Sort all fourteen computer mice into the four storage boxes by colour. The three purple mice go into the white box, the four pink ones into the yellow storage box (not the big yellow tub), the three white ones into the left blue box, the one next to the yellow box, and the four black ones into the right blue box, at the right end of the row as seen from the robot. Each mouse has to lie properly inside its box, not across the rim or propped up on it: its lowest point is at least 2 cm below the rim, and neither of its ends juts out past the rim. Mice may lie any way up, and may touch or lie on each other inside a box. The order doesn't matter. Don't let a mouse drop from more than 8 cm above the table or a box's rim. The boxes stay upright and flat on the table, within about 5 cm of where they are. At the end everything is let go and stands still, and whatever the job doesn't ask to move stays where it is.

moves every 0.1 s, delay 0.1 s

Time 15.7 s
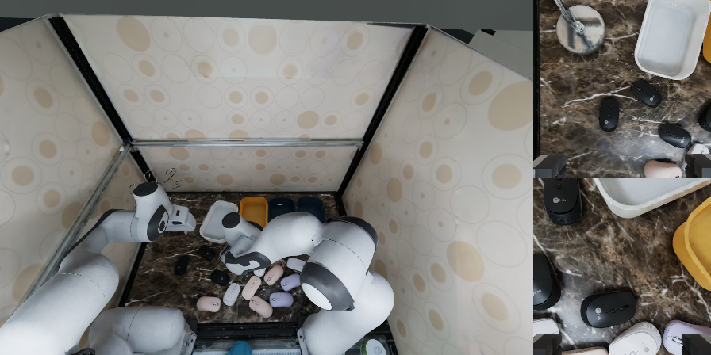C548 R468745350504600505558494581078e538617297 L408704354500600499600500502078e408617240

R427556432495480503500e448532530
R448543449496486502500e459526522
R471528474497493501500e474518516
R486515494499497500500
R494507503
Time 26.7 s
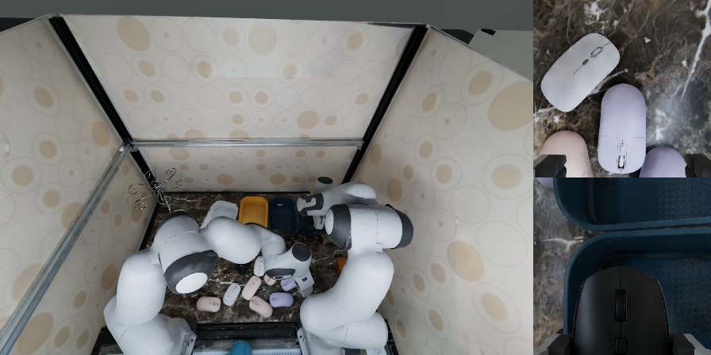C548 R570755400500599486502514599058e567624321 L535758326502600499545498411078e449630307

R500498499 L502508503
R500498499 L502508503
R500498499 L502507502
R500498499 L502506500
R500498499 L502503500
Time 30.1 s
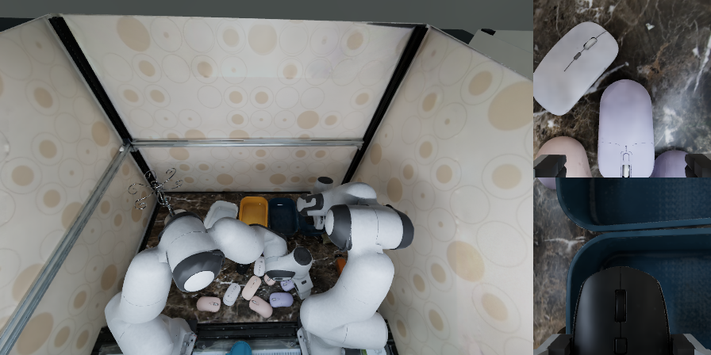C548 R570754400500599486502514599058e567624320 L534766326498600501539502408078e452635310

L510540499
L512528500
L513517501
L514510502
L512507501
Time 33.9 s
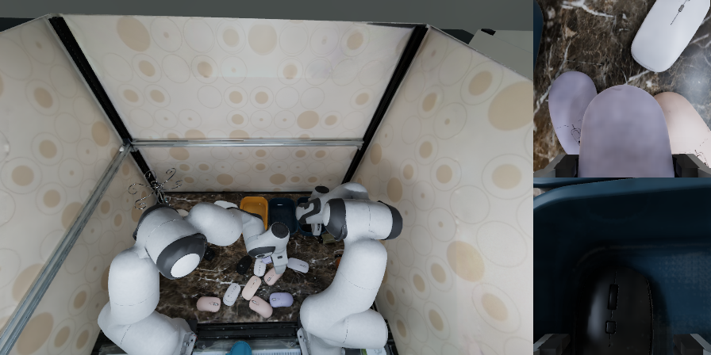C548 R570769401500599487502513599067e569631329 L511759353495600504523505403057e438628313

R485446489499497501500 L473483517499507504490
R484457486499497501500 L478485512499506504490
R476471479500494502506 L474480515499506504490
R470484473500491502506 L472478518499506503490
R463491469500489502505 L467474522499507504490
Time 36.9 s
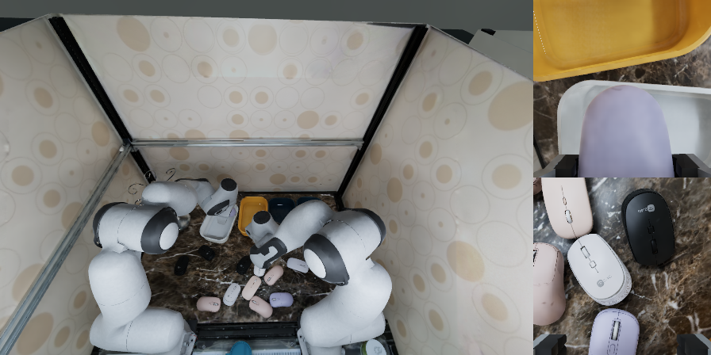C548 R497757358503600498427503568072e546618307 L448749412483597517479514403057e416627321

R465507476501488501500 L486520527499507501490
R464508477500488502500 L493516520499506500490
R465510479500489502500 L499511514499505500490
R474509486499492502500 L502506511500504500490
R477508490499494501500 L502504509500503500490
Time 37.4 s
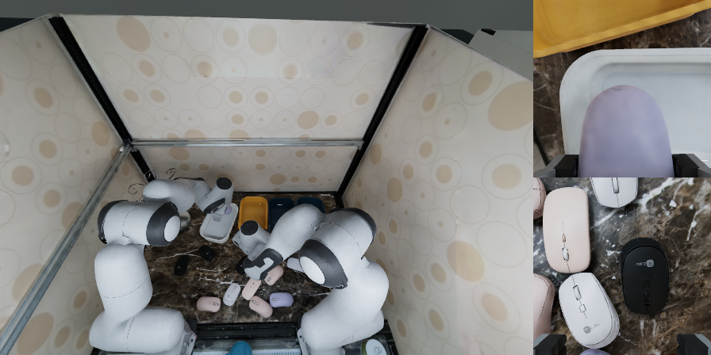C548 R485758350502600501418501557072e543618306 L444753417483597518475514404057e414631326

R480506493499494501500 L501503508500503500490
R480506494499495501500 L501504507
R481505493499495501500 L501504507
R483505494498496501500 L501504506
R484505495498497501500 L501504505
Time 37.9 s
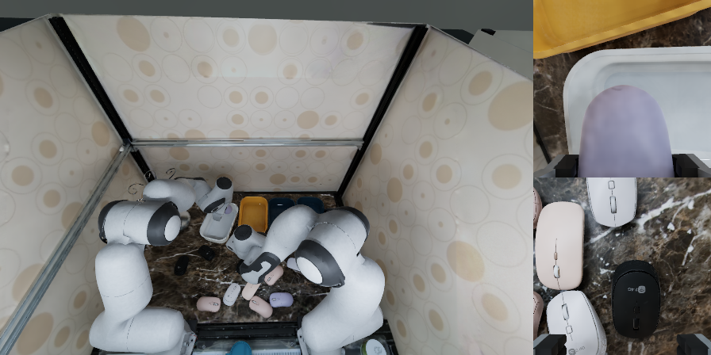C548 R480759347501600501414501551072e540619307 L444753418483597519474514405057e414631326

R486505496498497501500 L501503503
R487505496499497501500
R487505496499497501500
R489505496 L500498499
R491505498 L500498499
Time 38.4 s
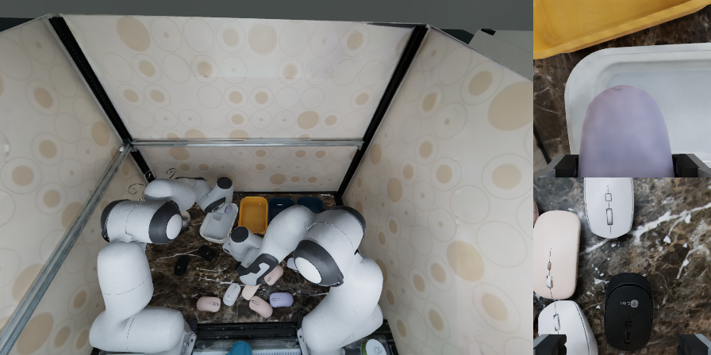C548 R477759345501600501412500548072e539620308 L444755419484597519473514405057e414632328

R493504499 L500498498
R494504500 L500498498
R495504501 L500498498
R495504501 L500498498
R496504500 L500498498
R497503500 L500498498
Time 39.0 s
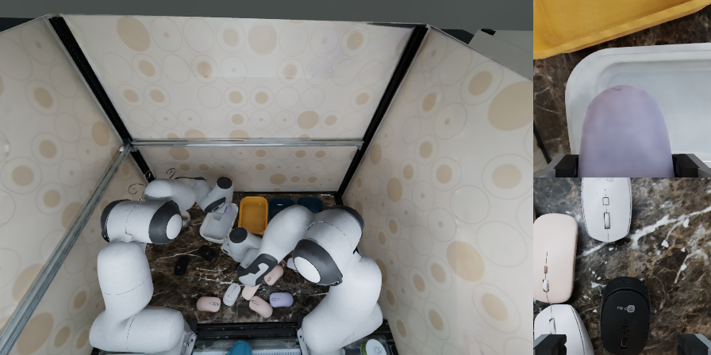C548 R476759345500600501412500548072e539620309 L444755419484597519473514405057e414632328

R498502500 L500498498
L500498498
L500498498
R501499501 L500498498
R502499501 L500498498
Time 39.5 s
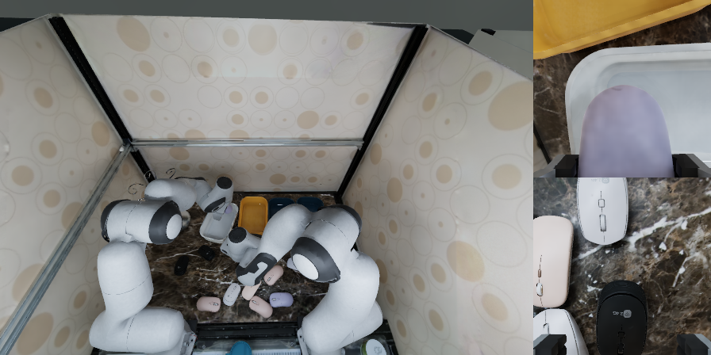C548 R475760344500600500412500548072e538621310 L444754419484597519473514405057e414632328

R502499501 L500498498
R502499501 L500499498
L499500498
L499500498
L499500498
L499500498
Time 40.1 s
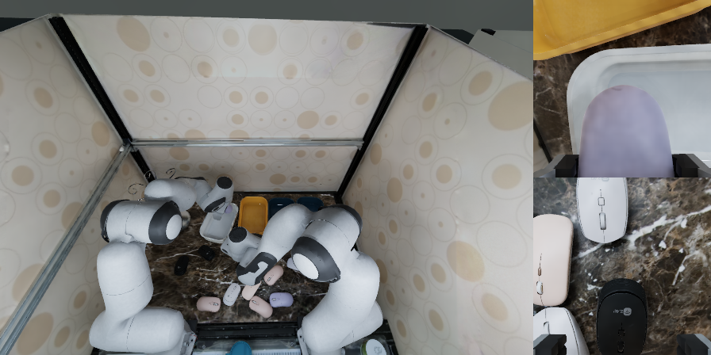C548 R475760345500600500412500548072e538621310 L444754419484597519473514405057e415632327

hold
hold
hold
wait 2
R497510503500502500500
R494522506500505500500
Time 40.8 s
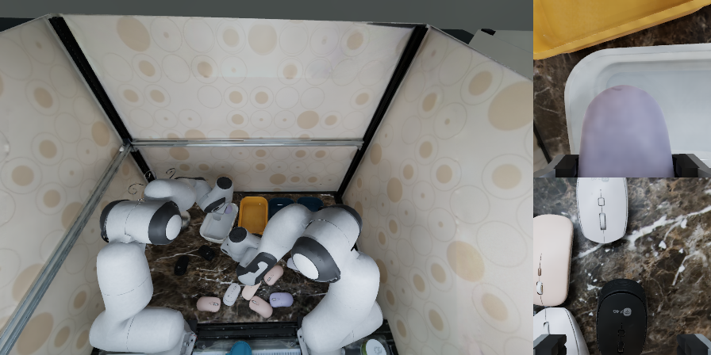C548 R475760345500600500412500548072e538622311 L444754419484597519473514405057e415632327

R493533507500505500500
R492543506499504500500
R493549502
R495550500
R496538500
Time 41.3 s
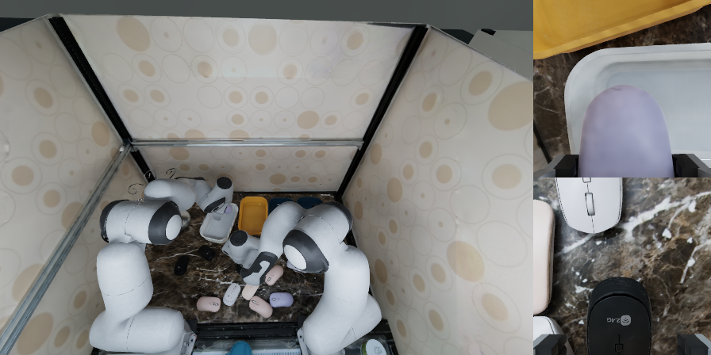C548 R475771346499600501414499551072e534627317 L444754419484597519473514405057e415632327

R496524501
R495512504
R494505505
R495502505
R496503504
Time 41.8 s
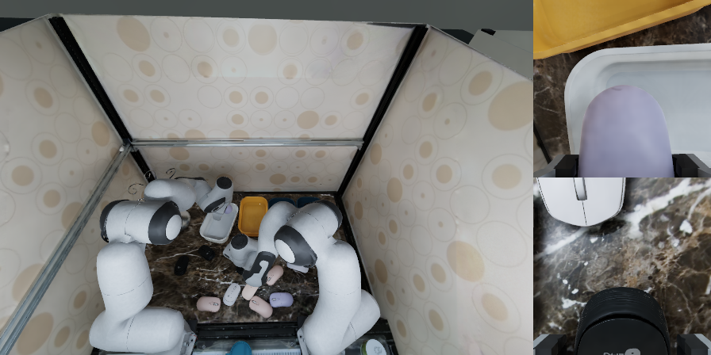C548 R475777345499600500414500551072e530631322 L444754419484597519473514405057e415632327

R497503503
R498503502
R499503501
R500503500
R501502500499500499460
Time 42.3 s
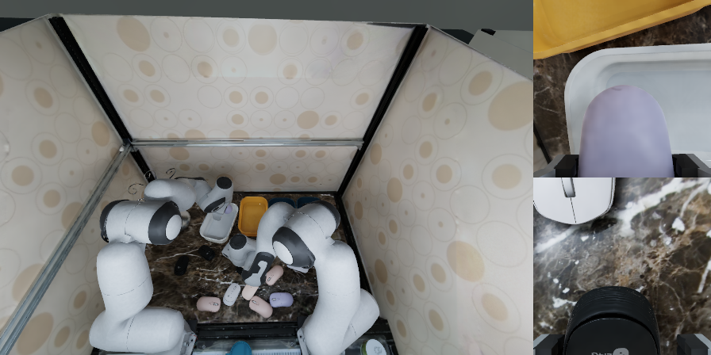C548 R474777346500600500414500552072e529632321 L444754419484597519473514405057e415632327

R501501500499500500460
R500500500500500500460
R501500500500500500460
R501500500500500500460
hold
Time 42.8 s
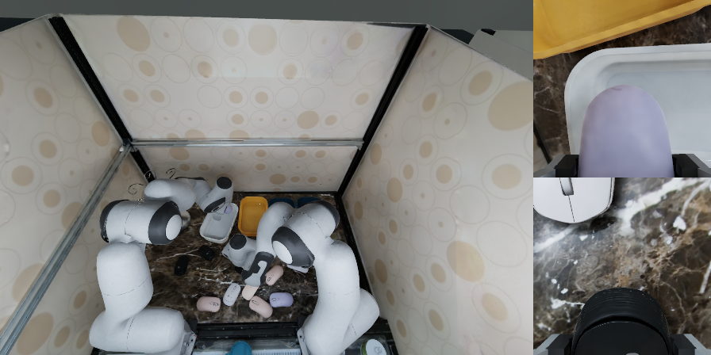C548 R474777346500600500414500552059e530631321 L444754419484597519473514405057e415632327

hold
R503485498
R506470496
R508459495
R515449504500502500490
R522444511501503499490
R524453511501503499490
R530465512502504499490 L501511504
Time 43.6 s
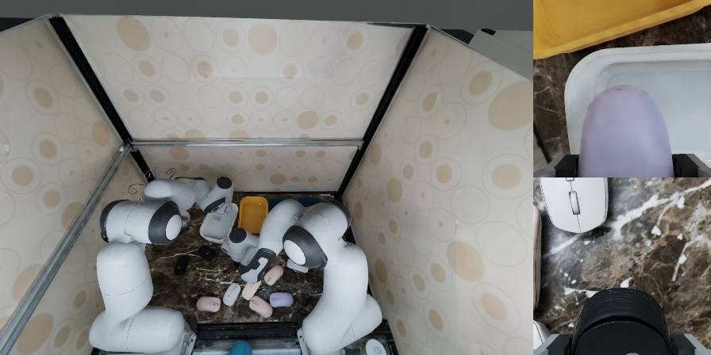C548 R474766350499600500416499555059e536626318 L444754419484597519473514405057e415632328

R534477512501506500490 L502522507
R537485513500507500490 L502533508
R538488516500508500490 L503542509
R537486518501508501490 L503546508
R536482518501508501490 L502548507
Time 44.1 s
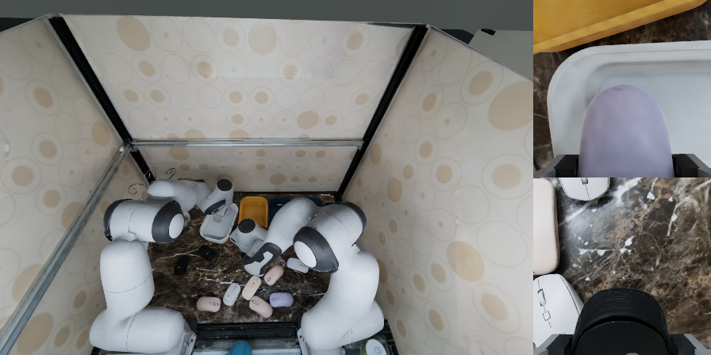C548 R484762358499600500422499563059e543622315 L444761418484597517473512404057e415635330

R535476517502508501490 L501536507
R534472516502509501490 L501524509
R534471515502509501490 L502513510502501501514
R534471514502508500490 L502506511503501501509
R533477511501507500490 L501490506503501501509
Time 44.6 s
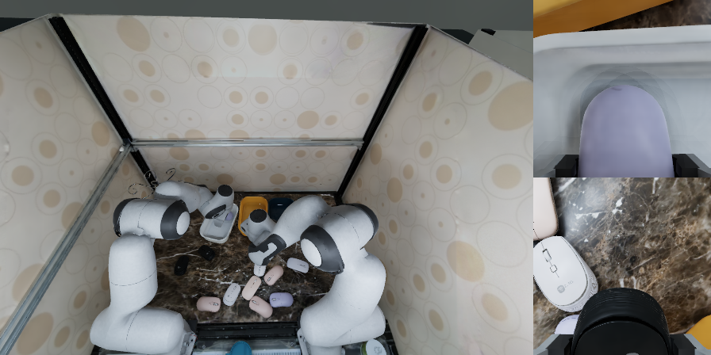C548 R494757368497600502431497572059e547620313 L444769417485598516474511404062e417639334

R531482509501506500490 L500477501503501501500
R528486507501506500490 L499466495
R530489509501506500490 L508461491501498501500
R532490512501507500490 L516460485500495500500
R537490518501509501490 L526471475499490499513
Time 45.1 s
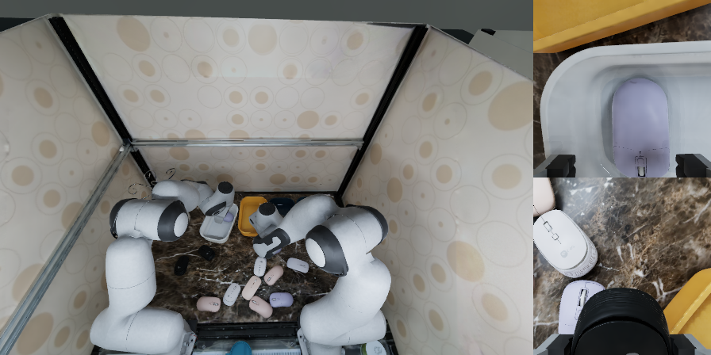C548 R503755374498600503437496578059e550619312 L446760419484597520474515405066e417636331

R540490524502510501490 L533483467499486497513
R531489519502508501490 L525493469498488498509
R531490521502508502490 L527499466498488498500
R530491523502508502490 L527500466498486498500
R524492518501507502490 L521499472499488498500
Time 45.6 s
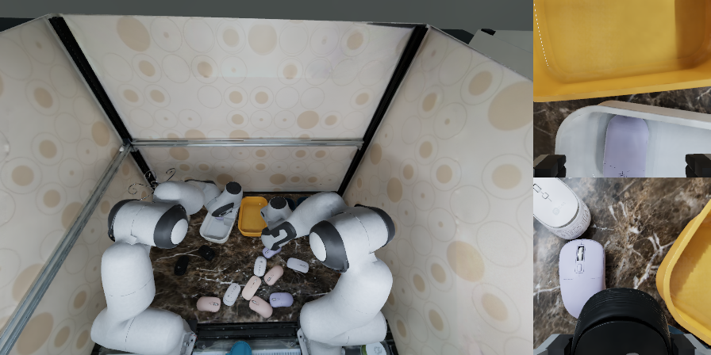C548 R515754383498600505447495585059e554619313 L458756411485597518489517402078e421631326

R527493521501508502490 L524497470499488498500
R529495523501508502490 L527496468499487498500
R532497527501510503490 L531496465499485498500
R534498530500511503490 L534496462500484498500
R535500532500511503490 L535496461500484498500
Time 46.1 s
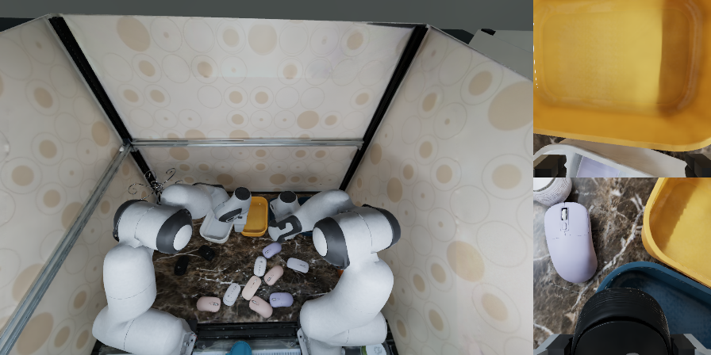C548 R527752393499600508458492590059e557620314 L470756402486598517506518402078e425630323

R534501532500511503490 L534496461500484498500
R533501532500511503490 L533496462500484498500
R533501532500511503490 L532496463500483498500
R532500532500512503490 L532496464500483498500
R532500533500512503490 L532497464501483498500
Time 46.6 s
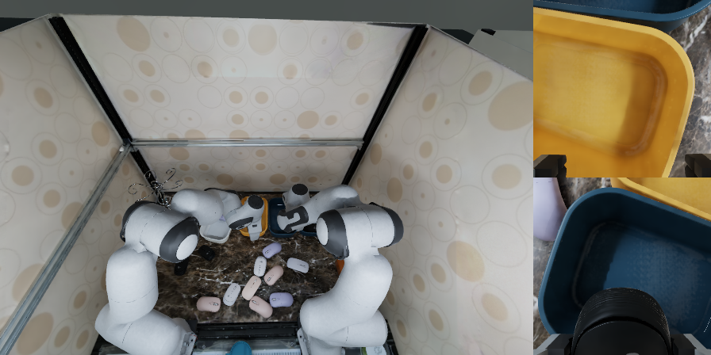C548 R541753405500599510471490595059e561623319 L485756391487598517526519405078e432629319

R532499533500513503490 L532497464501484498500
R532499533500513503490 L532497464501484498500
R532499533501513503490 L532497464501484499500
R531499534501513503490 L532497464501483499500
R520499524500510503490 L521496474500488500500
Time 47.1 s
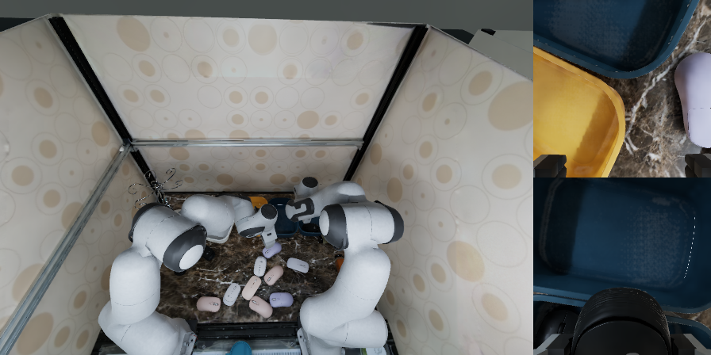C548 R555753417501599512484488598059e564626324 L499757379488598517544521413078e437629316

R518499522500510503490 L520498478500489500500
R515499521500509503490 L517500483501489500500
R515498520501509503490 L517501485501489500500
R511498516500507503490 L513502488500492500500
R509499513500506503490 L512504490500493501500
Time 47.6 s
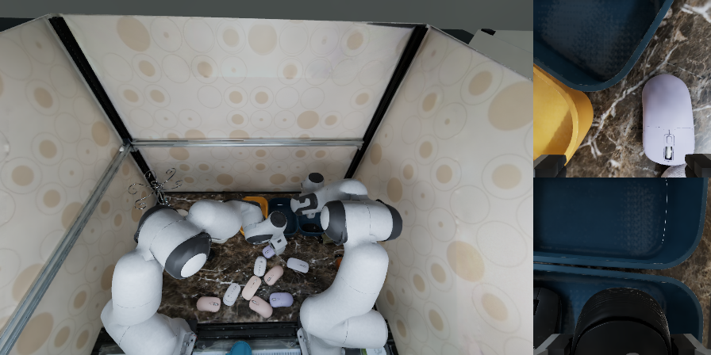C548 R562754424502599513493487599059e567630328 L507756371487598517555521419078e441629313

R507500511500506504490 L510507493500494501500
R506500511500506504490 L510509494500494501500
R506500510500505503490 L509510495500494501500
R506499510500505503490 L509511496500495501500
R505499509500505503490 L509512497500495501500
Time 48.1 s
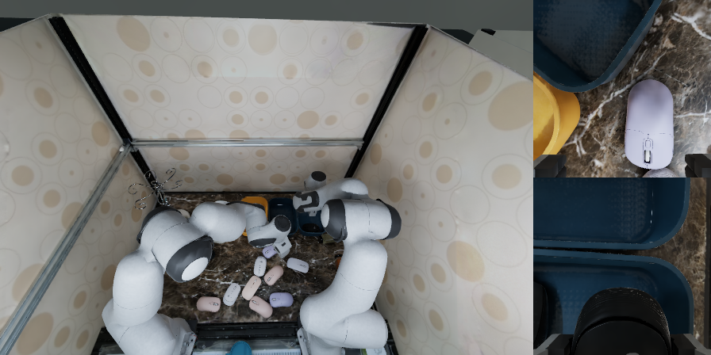C548 R566755427502599513498487599059e568632331 L510757368487598518560522423078e443630312

R504498509501505503490 L509512498500495502500
R504498508501504503490 L509512498500496502500
R502497506500504503490 L507511500500497502500
R500497505500503503490 L505509501
R498496503500503503490 L503508503
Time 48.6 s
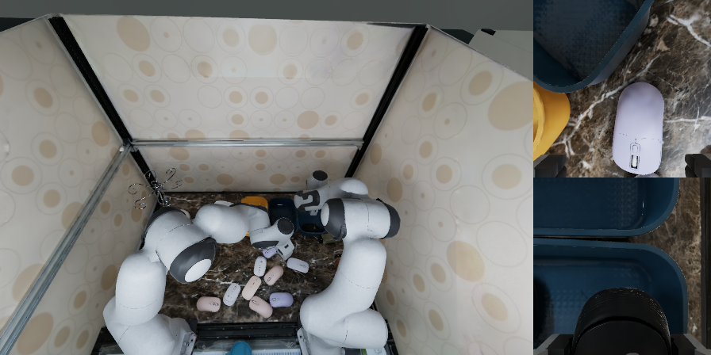C548 R568756429503599513500487599059e569633332 L512759366487598518562522425078e444631312

R497495503500502503490 L501507504
R497495502500502503490 L501506504
R497495502500502503490 L501506503
R497495501 L502506502
R497496500 L502505501
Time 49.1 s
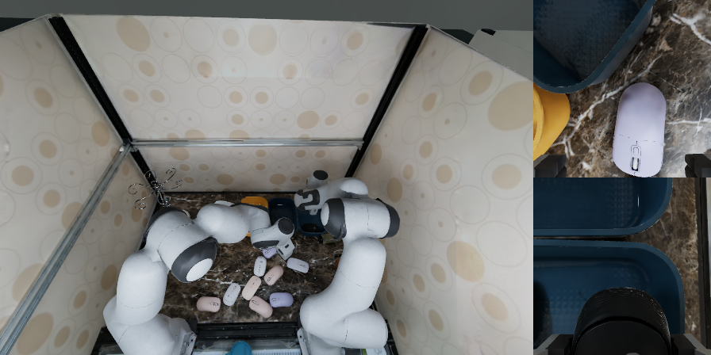C548 R568756430502599513504486599059e569634332 L512760367486597517563522426078e445631312

R497497499 L502503501
R498498499
R499498499
R500498499 L499498500
R501498499 L499498500
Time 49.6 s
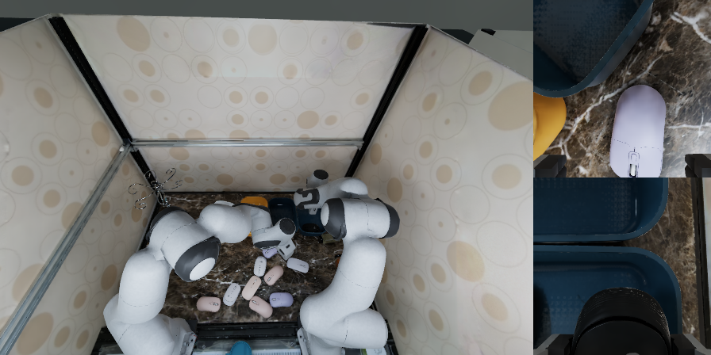C548 R567756430500599513503487599059e569633332 L513761367485597517563523426078e446633313

R501498499 L498498499
R501498499 L498498499
R501498499 L498498499
R501498499 L498498499
R501498499 L498498499
R501498499 L498498499
R501498498 L498498499
R500499498 L498498499
L498498499
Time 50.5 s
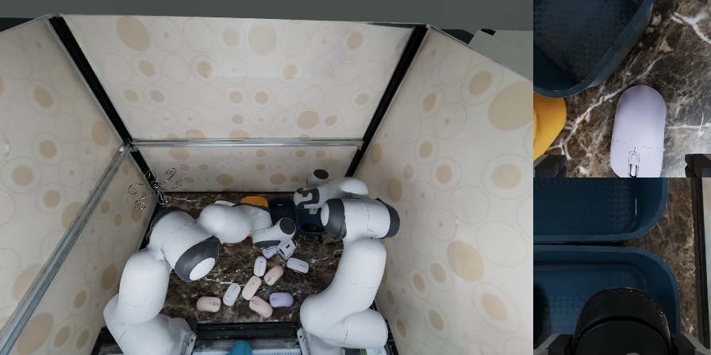C548 R567755430500599513503487599059e568633332 L513761367485597517563523426078e446633313

L498498499
R500501498 L498498499
R501513502 L502508500
R501525505 L505518501500501500500
R501524505 L505519501
R501532507 L506526501
R500535510 L508530502
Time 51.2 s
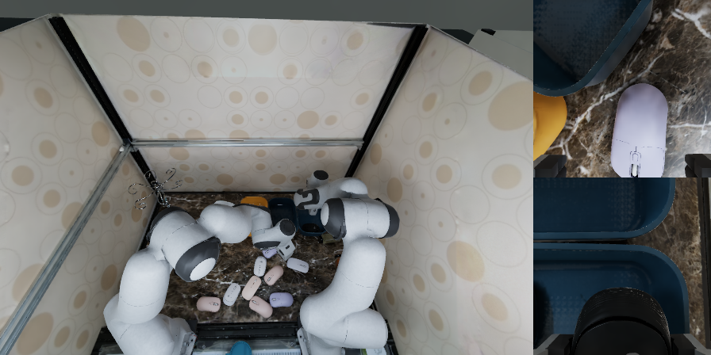C548 R568758429500599512503488599059e569635334 L512762367484597518562524425078e447633314

R500536512 L509531504
R500529513 L510526505
R500527513 L510524505
R500523512503499499490 L509522505
R499522510503499499490 L509520504
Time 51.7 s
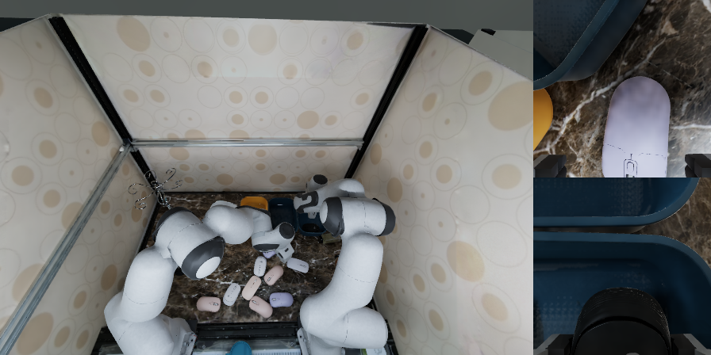C548 R568765429499599511503489599059e569638337 L511768366483597517562524425078e449636315

R499521509503499498490 L508520503
R499521509 L508520502
R500521508 L507520502
R500521508 L507520502
R500519508 L507518502
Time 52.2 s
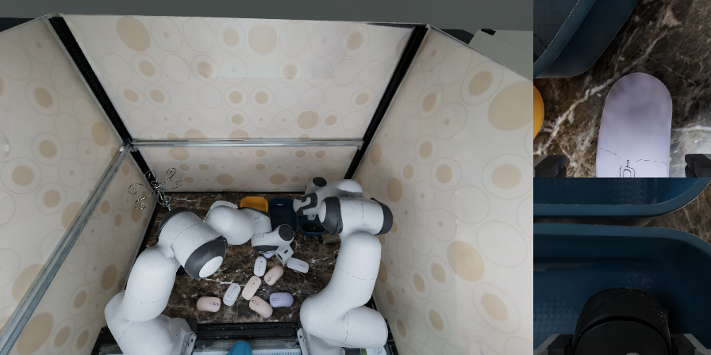C548 R568769428499599512503488599059e569640339 L511771366483597518562524425078e450637316

R500516509 L507515503
R499514509 L508513503
R499512510 L508512503
R499511510 L508511503
R500511510 L508511503
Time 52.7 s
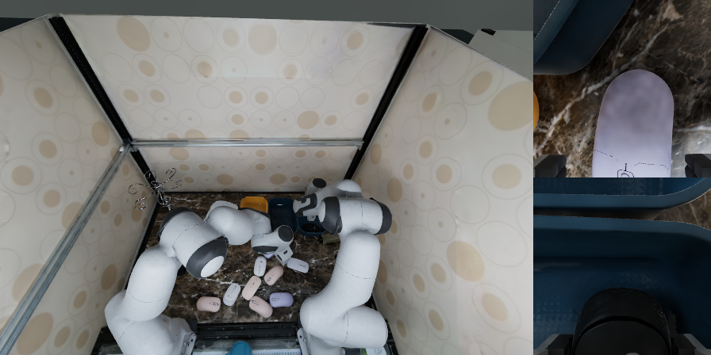C548 R568770428499599512503488599059e569641340 L511772365484597518562524425078e451638317

R500511510 L508511503
R500511509 L506509504
R500509507 L505505503
R500505504 L503501502
R500501502 L501498501
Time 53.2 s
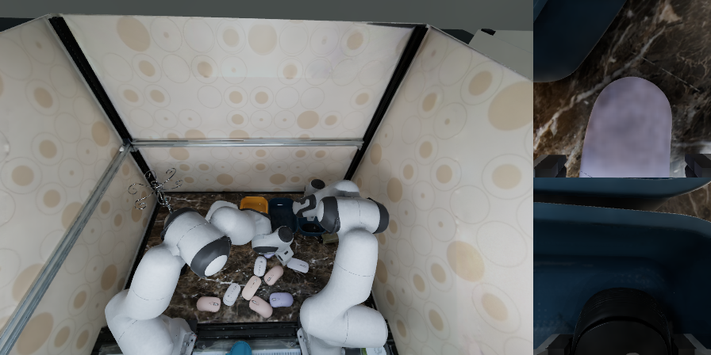C548 R567774430501599514502486599059e569644341 L513776366485597517562523425078e452641318

R500497500 L500497500
R500496499 L499497500
R500496498 L498497499
R500497497 L498497499
R500497497 L498497499
